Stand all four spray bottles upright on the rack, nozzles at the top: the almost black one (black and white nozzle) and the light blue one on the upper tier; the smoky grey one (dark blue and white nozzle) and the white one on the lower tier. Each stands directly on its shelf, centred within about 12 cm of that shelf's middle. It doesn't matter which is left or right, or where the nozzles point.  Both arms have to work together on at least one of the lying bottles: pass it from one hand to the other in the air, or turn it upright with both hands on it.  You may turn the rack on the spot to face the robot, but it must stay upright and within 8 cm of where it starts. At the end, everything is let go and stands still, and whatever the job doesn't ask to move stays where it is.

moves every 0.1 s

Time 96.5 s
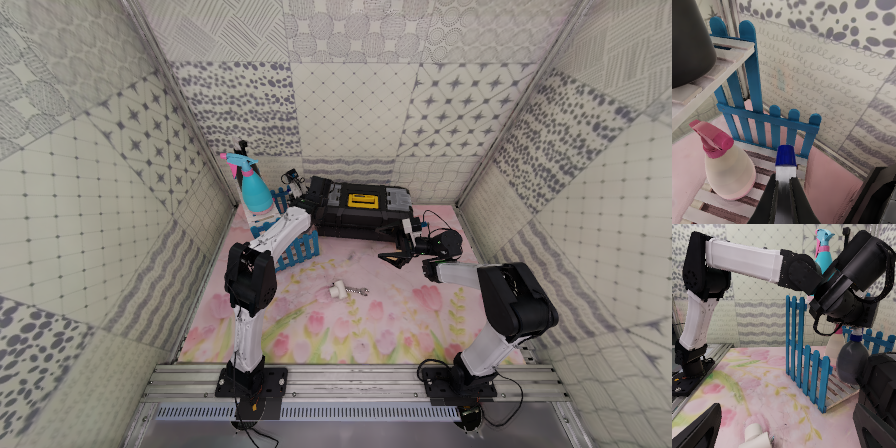C550 R535635344400491502502502600093 L460638400439535571575497566008

L491534499495497502500
L491534498495498503500
L492535498494498503500
L492534498494498503500
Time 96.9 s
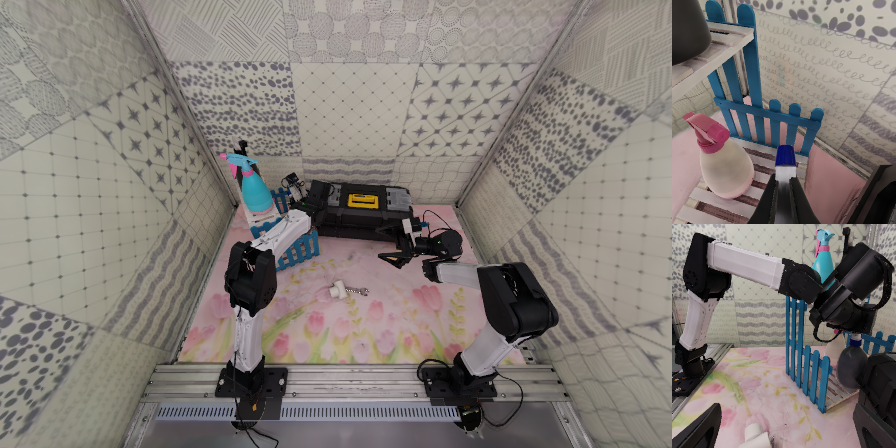C550 R535635344400491502502502600093 L459642400439535571575496566008

L492530498494498503500
L492529498494498504500
L492528497494498504500
L492527497494498504500
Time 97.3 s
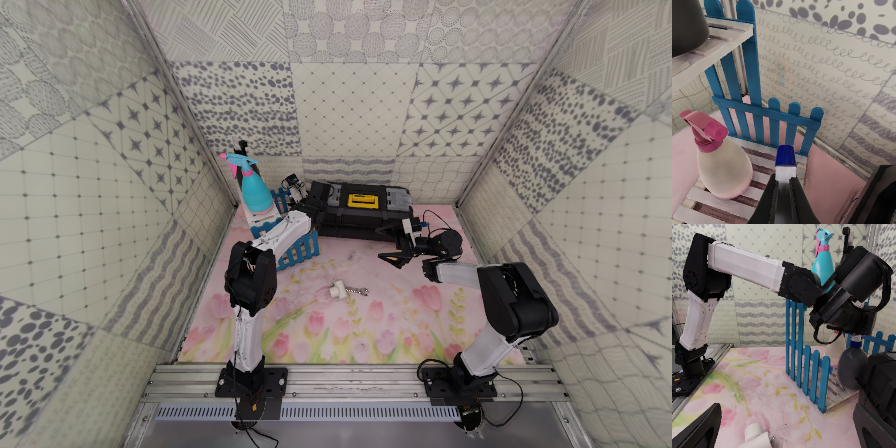C550 R535635344400491502502502600093 L459643400439535571575495566008

L492526497493498504500
L492524497493498504500
L492524497493498504500
L492522497493498504500
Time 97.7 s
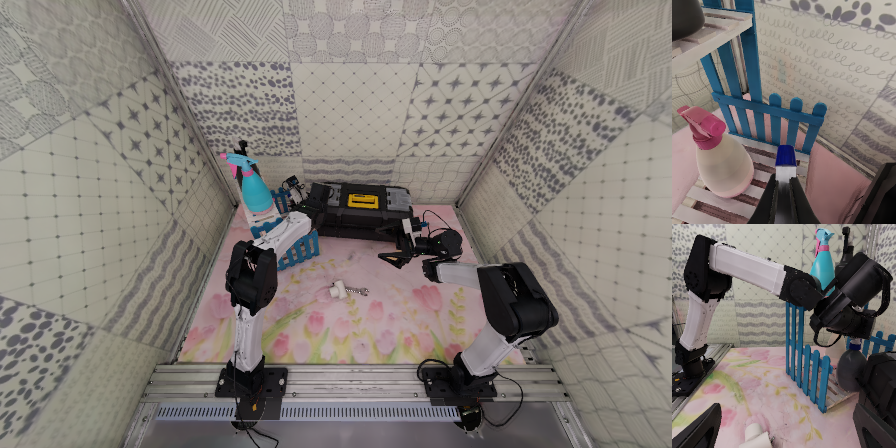C550 R535635344400491502502502600093 L459647400439536570575497567008

L493516497495498503500
L495507497497499502500
L496504497498499502500
L496503497498499502500
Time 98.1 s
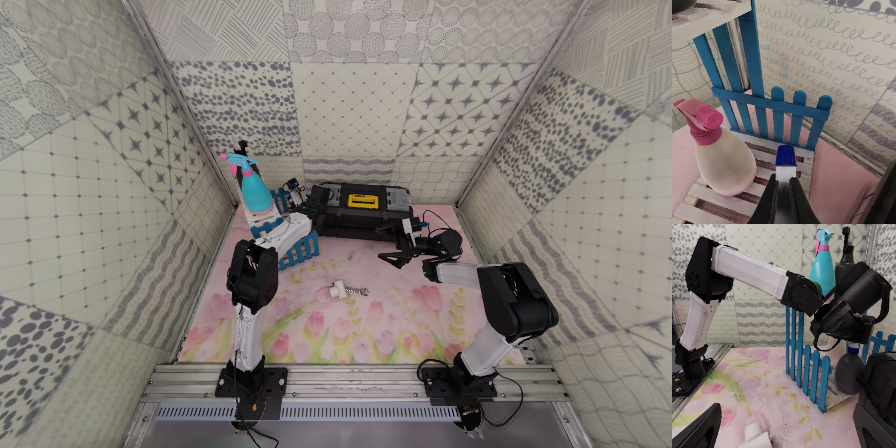C550 R535635344400491502502502600093 L458649400438536570574499567008

L497503497498499502500
L497502497
L497502497
L498502498
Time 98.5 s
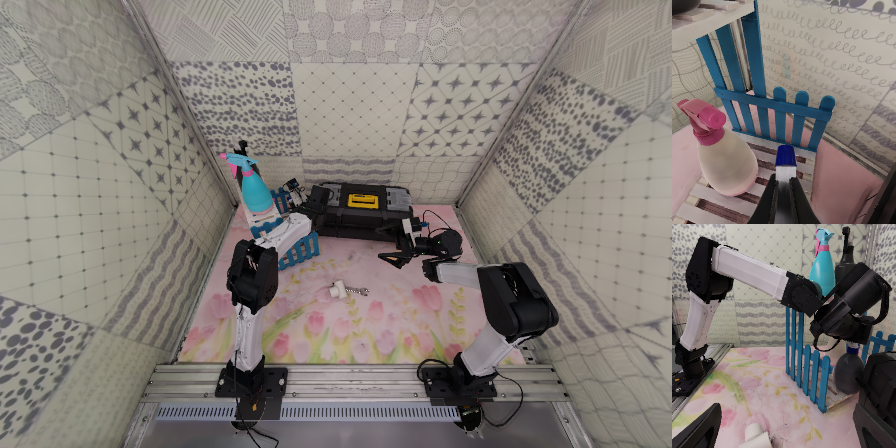C550 R535635344400491502502502600093 L458649400437536569574499568008

L499502498
L499502498
L500502499
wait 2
L500501499499501500540
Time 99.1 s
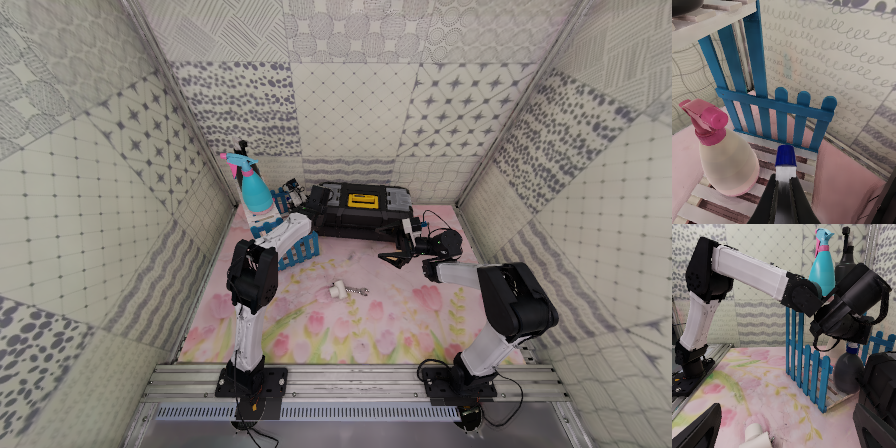C550 R535635344400491502502502600093 L457649400437536569573500568008

L500501499499501500540
L501501500499501499526
L504494503502501498500
L505489506505501497500
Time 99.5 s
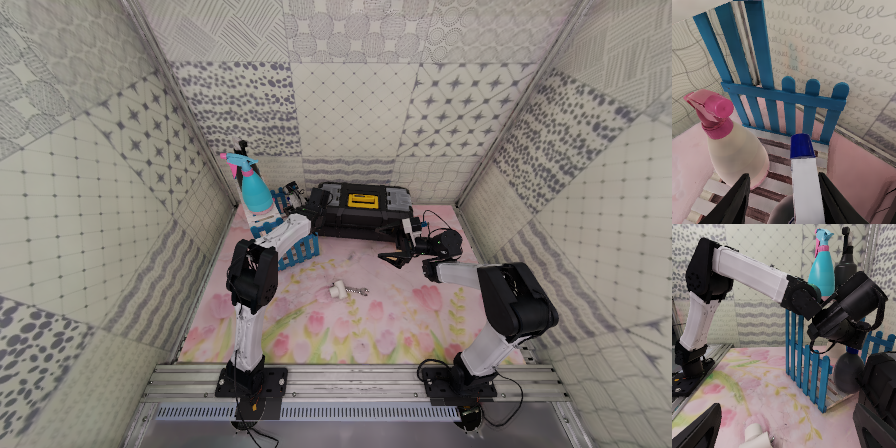C550 R535635344400491502502502600093 L456652398436538566573506568048

L505488506506501497500
L505488506506500497500
L504489505505500498500
L511484495504500498500
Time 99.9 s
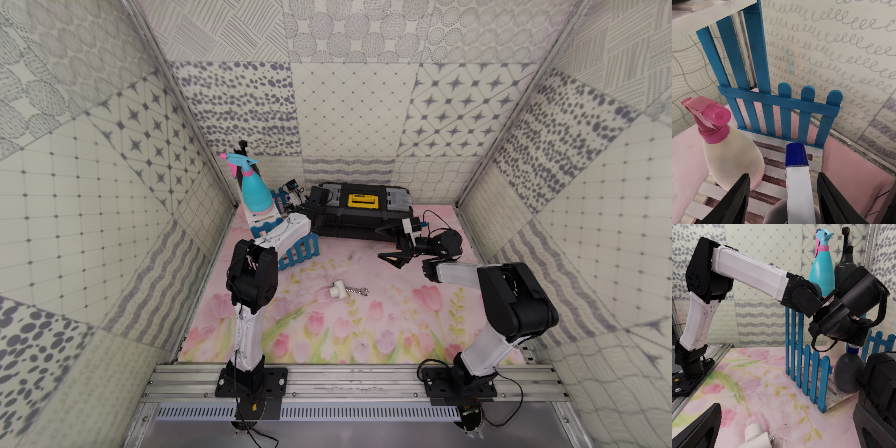C550 R535635344400491502502502600093 L457650399436537568573503568049

L517482485
L524475472
L531464462
L527460461
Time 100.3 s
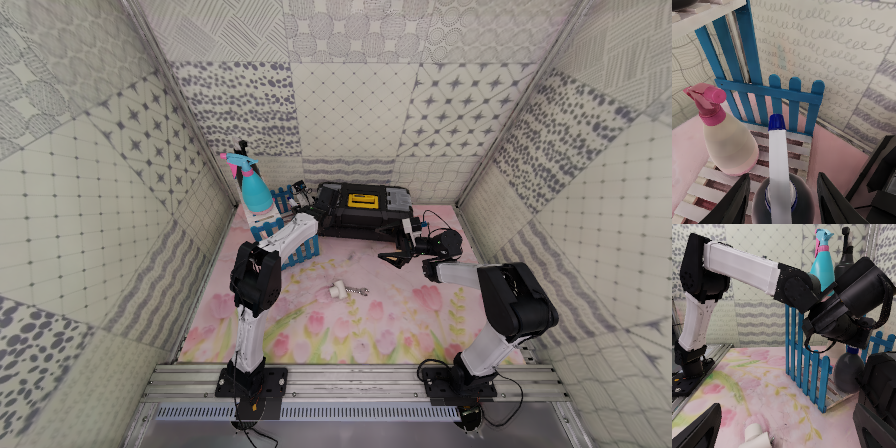C550 R535635344400491502502502600093 L464648395439539569575503566049

L516462464503497501500
L505472469502495502500
L500481473500495503500
L499484478500496502500
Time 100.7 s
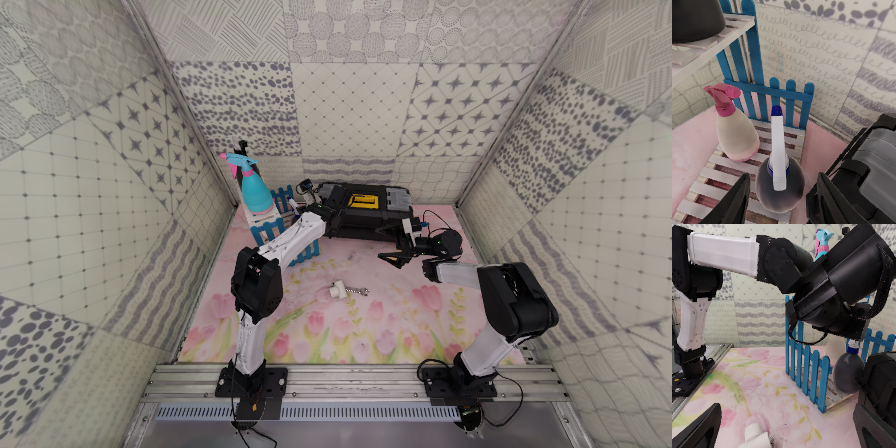C550 R535635344400491502502502600093 L472640387439538569575500566049

L497486482500496502500
L500488483501497502500
L500487485501498502500
L501488485501498503500
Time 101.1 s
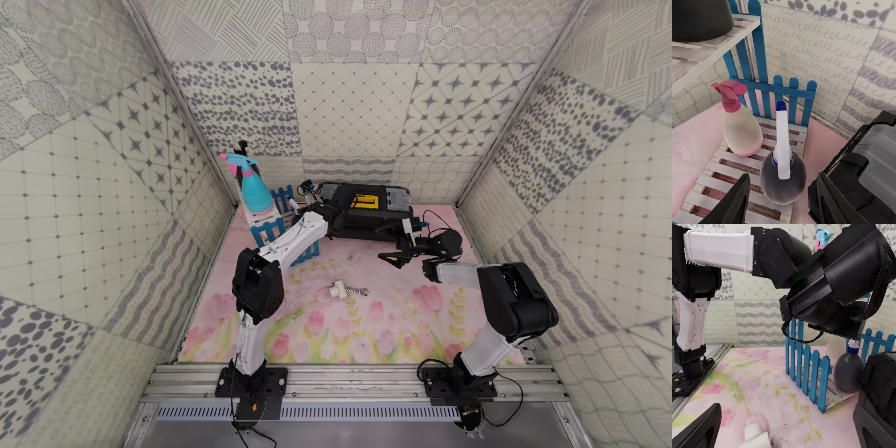C550 R535635344400491502502502600093 L473639385438539569574500567049

L501487485501498502500
L502486485502498502500
L500488487502498502500
L497490489501498503500
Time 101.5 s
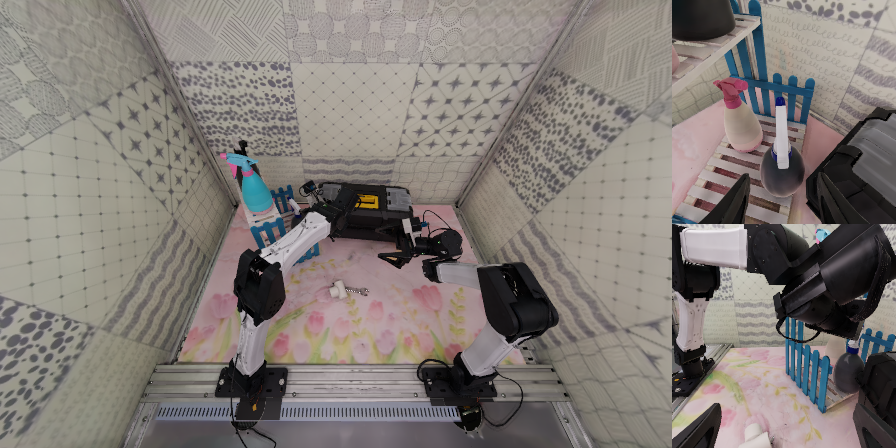C550 R535635344400491502502502600093 L475638383439539569575500567049

L495490491501497503500
L495490492501497503500
L495490493501498503500
L496493493501498503500
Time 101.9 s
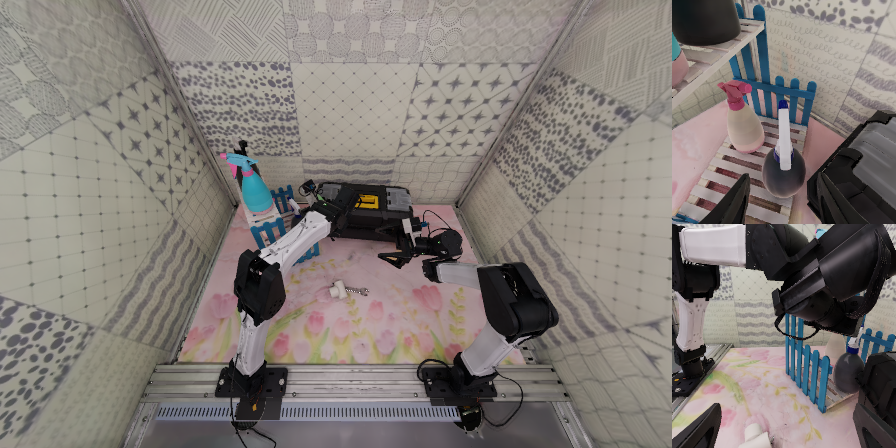C550 R535635344400491502502502600093 L475637382438538568574500568049

L496496494
L497496495
L498497496
L498498497
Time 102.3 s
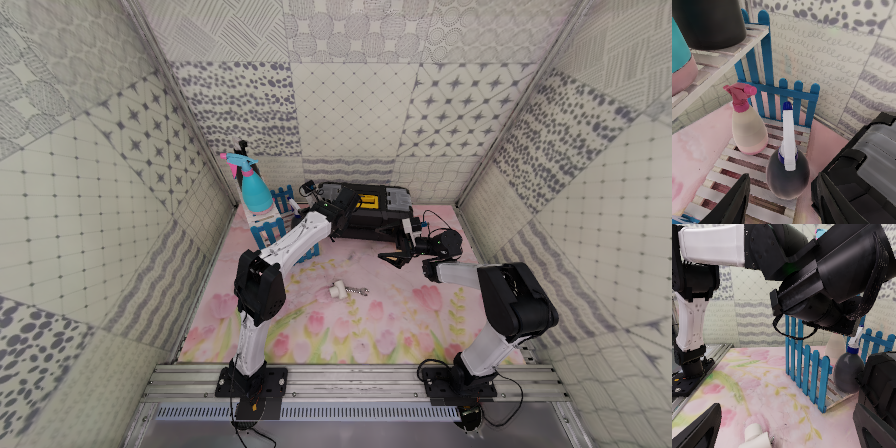C550 R535635344400491502502502600093 L474636381436536568573501568049

L499498498
hold
hold
hold
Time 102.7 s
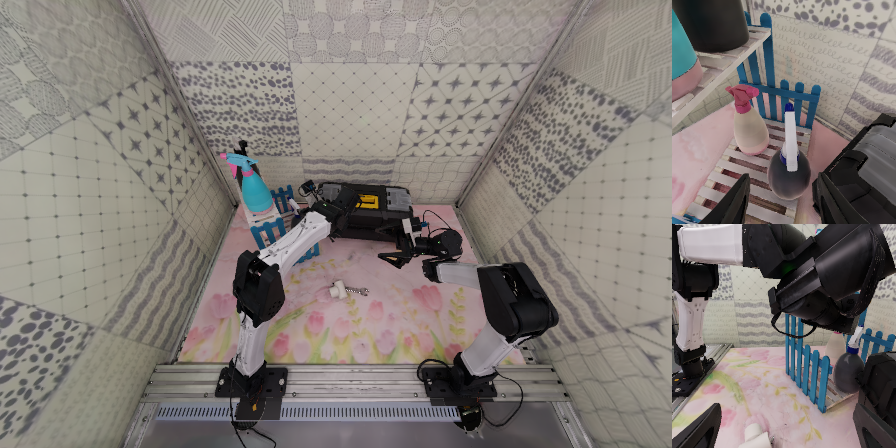C550 R535635344400491502502502600093 L474636381436536568573501568049

hold
hold
hold
hold
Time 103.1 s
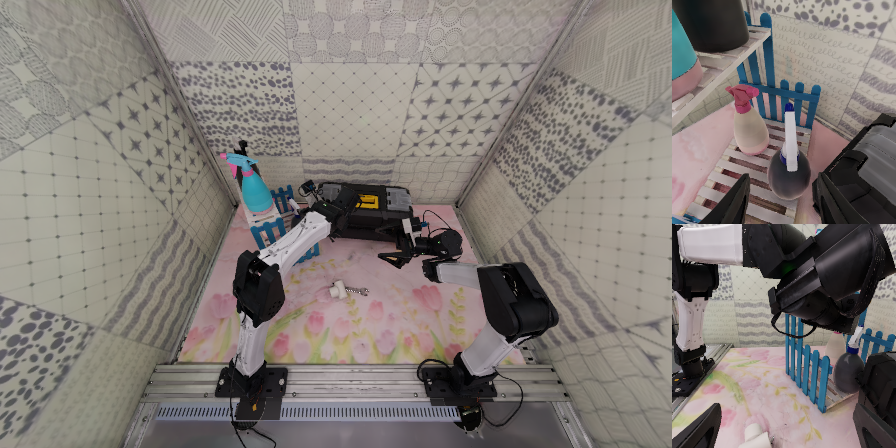C550 R535635344400491502502502600093 L474636381436536568573501568049

hold
hold
hold
hold
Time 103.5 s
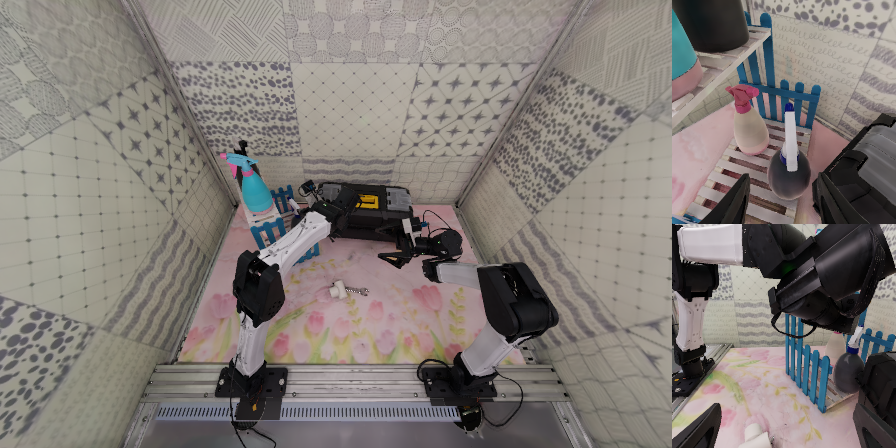C550 R535635344400491502502502600093 L474636381436536568573501568049

hold
hold
hold
hold
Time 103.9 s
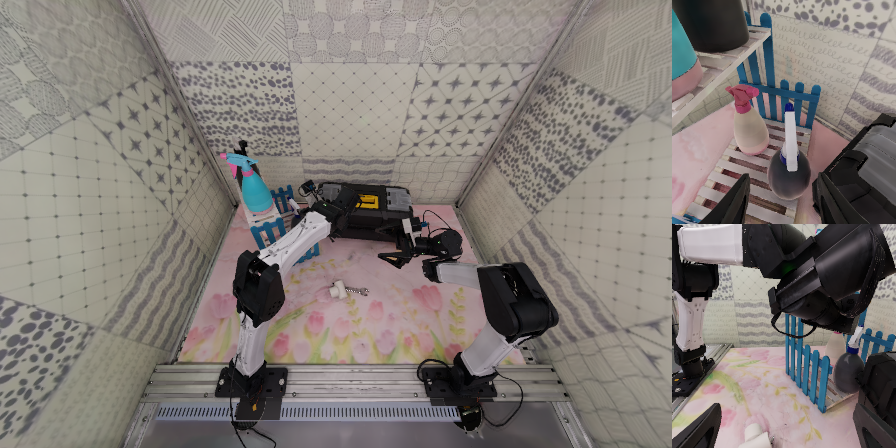C550 R535635344400491502502502600093 L474636381436536568573501568049

done
